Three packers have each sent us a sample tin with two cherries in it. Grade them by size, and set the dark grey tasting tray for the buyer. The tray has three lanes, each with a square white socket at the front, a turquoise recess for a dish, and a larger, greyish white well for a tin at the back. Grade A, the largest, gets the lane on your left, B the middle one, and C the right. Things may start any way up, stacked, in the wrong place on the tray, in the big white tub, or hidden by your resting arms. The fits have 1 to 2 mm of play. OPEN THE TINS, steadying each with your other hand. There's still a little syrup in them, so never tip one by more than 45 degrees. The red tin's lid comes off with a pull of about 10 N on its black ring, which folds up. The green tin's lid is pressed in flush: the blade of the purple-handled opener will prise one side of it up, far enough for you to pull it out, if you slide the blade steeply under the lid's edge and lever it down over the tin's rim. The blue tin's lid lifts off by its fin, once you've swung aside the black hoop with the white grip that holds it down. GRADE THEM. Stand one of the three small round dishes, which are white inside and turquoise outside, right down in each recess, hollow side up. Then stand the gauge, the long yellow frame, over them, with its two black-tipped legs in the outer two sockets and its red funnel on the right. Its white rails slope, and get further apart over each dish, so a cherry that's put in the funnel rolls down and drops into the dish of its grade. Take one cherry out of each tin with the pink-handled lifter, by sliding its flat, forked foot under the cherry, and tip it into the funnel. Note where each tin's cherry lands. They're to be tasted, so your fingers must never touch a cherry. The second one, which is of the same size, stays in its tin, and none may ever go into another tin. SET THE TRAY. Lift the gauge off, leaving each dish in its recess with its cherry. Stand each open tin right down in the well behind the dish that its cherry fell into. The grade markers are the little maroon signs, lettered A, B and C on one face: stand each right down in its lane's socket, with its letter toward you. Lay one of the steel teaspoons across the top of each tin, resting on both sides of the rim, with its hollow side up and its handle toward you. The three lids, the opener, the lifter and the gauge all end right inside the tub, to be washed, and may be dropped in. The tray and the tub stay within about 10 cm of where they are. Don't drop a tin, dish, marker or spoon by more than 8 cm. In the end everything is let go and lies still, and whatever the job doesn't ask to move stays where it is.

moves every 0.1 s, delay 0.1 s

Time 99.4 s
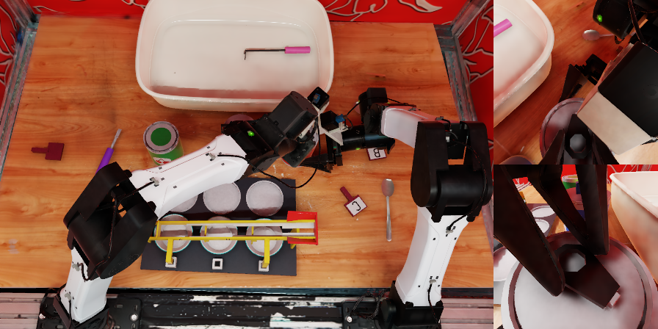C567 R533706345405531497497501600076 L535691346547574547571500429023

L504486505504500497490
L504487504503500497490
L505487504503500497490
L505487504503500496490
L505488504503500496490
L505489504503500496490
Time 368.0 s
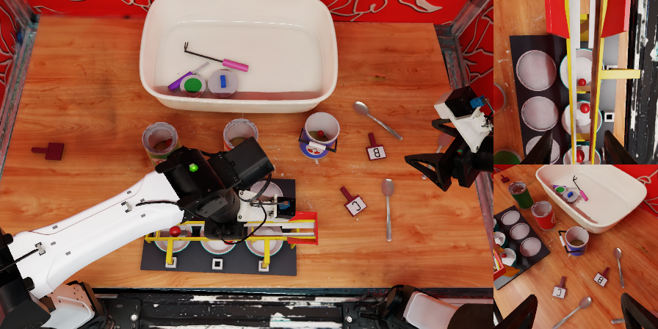C567 R577651323441564549565501576081 L500683296525597499495501400046

L497500494
L498500497
L499500498
hold
hold
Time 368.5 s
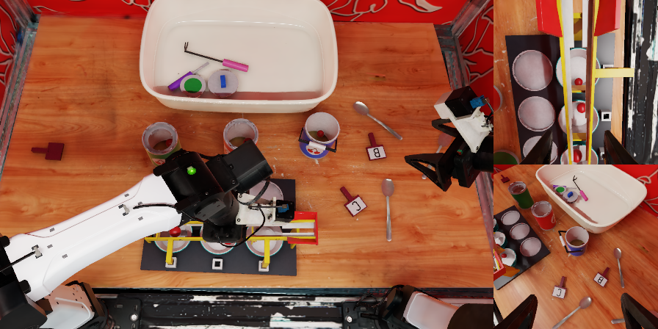C567 R577651323441564549565501576081 L500683294525597498494500400046

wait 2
L501510499500499501512
L503518499500499501512
L504518499501499500507
L508516503
L510514506
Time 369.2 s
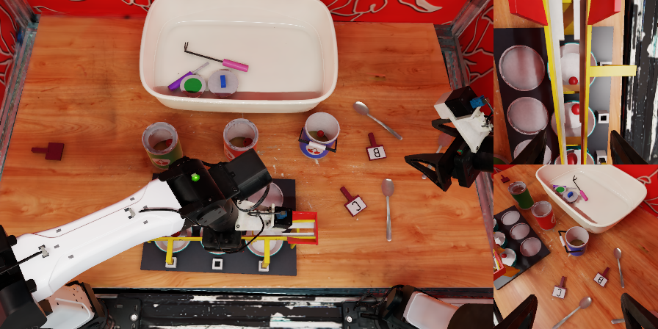C567 R577651323441564549565501576081 L499688292523597497494498400058

L510514507
L508514506
L506512506
L506513505
L506514506
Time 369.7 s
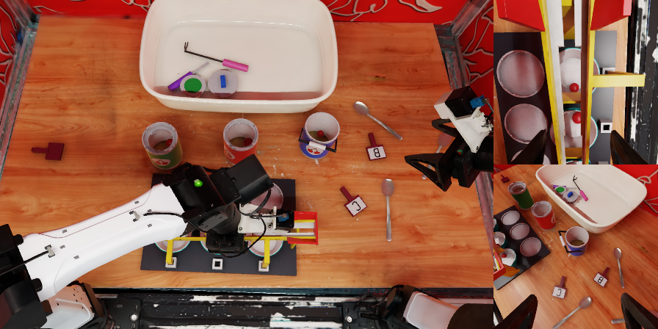C567 R577651323441564549565501576081 L501690292526597498495500400058

L505516505
L505516505
L504513505
L504510505
L503508505
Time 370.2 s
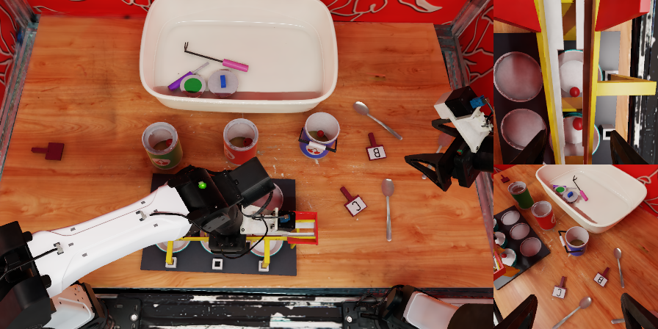C567 R577651323441564549565501576081 L502693293526597498495499400058

L502508504
L502508504
L501507504
L500504503
hold
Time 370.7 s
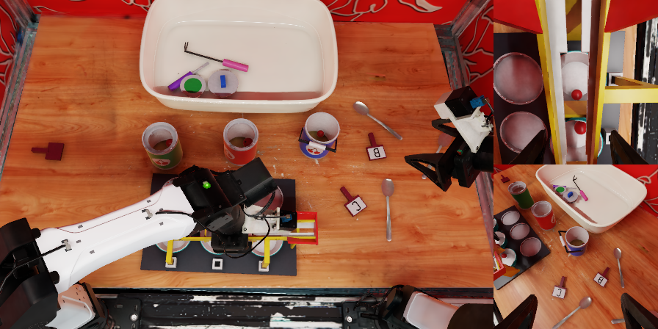C567 R577651323441564549565501576081 L502695293525597499495500400058

hold
hold
hold
hold
L500500500499500500460
L500500500499500500460
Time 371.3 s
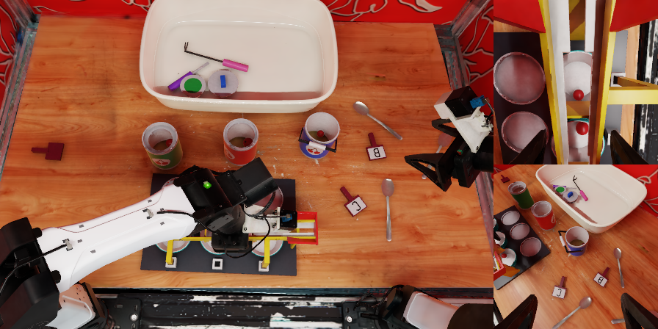C567 R577651323441564549565501576081 L503695294525597499495501400049

L500500500499500500461
L500499499499500500465
L500499499499501500465
L500499499500501500465
L500487499
L500474499
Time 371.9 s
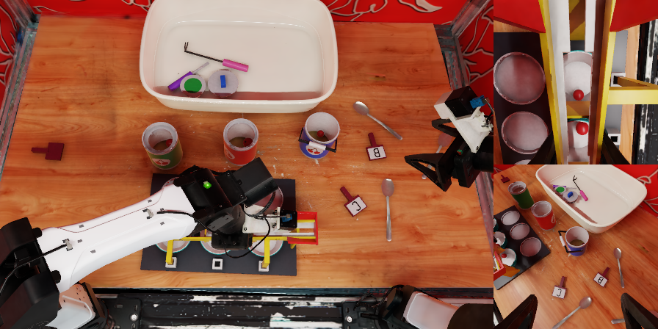C567 R577651323441564549565501576081 L502695294525597499495501400036

L500458500502500500490
L500447501505500500490
L498436506511500500490
L496427511516500500490
L493422519520499499490
